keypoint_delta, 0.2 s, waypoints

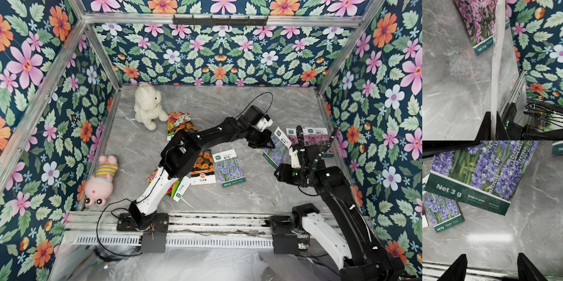R 282 807 308, -23 90 37, 95 29 -12, 55. L 265 829 445, 81 56 -16, 50 -81 -30, 4. Camera 948, 0 87 50, 100 0 0

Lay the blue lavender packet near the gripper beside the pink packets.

R472512490520518490535487524 L529511516498505578499498567
